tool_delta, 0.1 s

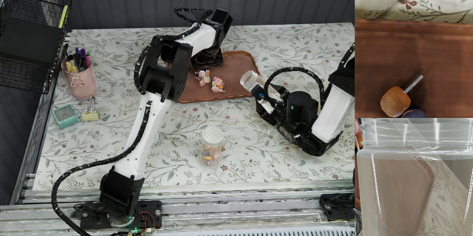R 264 789 755, -31 19 93, 64 -68 35, 53. L 82 823 917, -8 88 46, 98 -1 19, 34. Camera 861, 0 77 64, 100 0 0

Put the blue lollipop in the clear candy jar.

R500500500500500500460 L483501519502496502500
